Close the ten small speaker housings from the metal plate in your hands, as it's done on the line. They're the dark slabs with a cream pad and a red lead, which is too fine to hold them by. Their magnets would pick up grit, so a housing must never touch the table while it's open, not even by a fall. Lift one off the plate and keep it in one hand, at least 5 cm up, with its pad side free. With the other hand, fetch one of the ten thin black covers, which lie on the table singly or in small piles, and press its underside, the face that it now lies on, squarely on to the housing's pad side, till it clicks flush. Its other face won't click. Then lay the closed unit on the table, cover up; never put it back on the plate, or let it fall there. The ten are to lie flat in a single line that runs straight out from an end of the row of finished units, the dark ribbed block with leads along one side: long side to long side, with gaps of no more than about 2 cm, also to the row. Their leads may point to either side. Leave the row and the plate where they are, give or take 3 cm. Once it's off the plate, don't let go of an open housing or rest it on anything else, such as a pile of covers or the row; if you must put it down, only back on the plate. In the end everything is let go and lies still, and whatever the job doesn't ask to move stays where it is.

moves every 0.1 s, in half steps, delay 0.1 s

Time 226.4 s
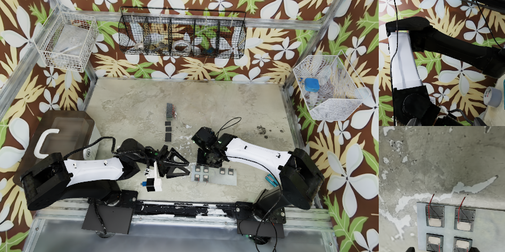C558 R522714334484598514598518494041 L507662309592483466507596471043

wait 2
R504512502496500496492
R508524506492500492492
R516546503485500485500
R520560497481500481500
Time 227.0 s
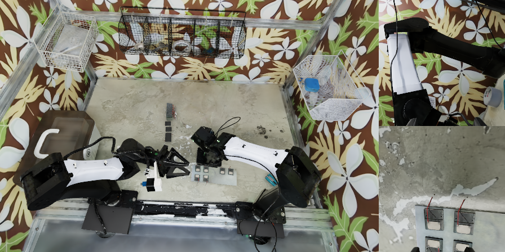C558 R522716335486598512598515492034 L507662309592483466507596471043

R519558489483496481500
R517550485485496483500
R513534487489496489500
R511526489492496490500
